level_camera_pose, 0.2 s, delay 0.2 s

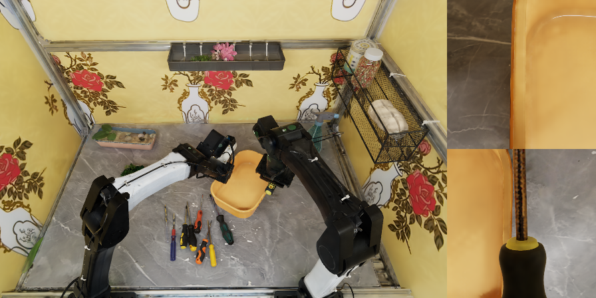R 147 682 430, 8 99 15, 87 1 -50, 25. L 0 755 513, 38 84 37, 83 -13 -55, 3. Camera 889, -1 77 63, 100 1 0
R537670358508599515587501450025 L500689378538584537583487445003

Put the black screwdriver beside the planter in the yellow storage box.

R537671357508599515587500450000 L516692385535583544586489451000
